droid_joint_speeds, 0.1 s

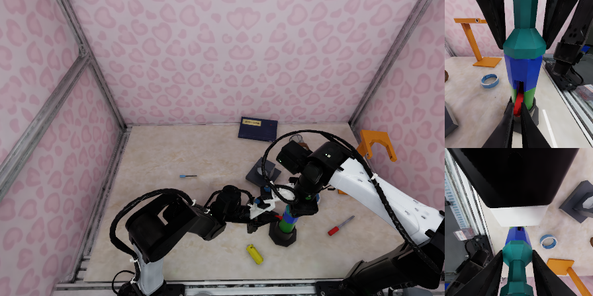R joints 39 88 87 -87 -3 -47, 201 -131 201, -2 6 -100, 100 -7 -2, 43. L joints -47 107 38 53 43 12, 209 -89 116, -2 -98 -21, -100 2 0, 12. Camera -108 85 871, 63 -1 -78, -1 -100 0

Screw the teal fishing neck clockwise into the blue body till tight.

[0.03, 0.01, 0.02, -0.02, 0.03, 0.01, 1.00, 0.00, -0.02, 0.00, -0.04, -0.02, 0.02, 1.00]
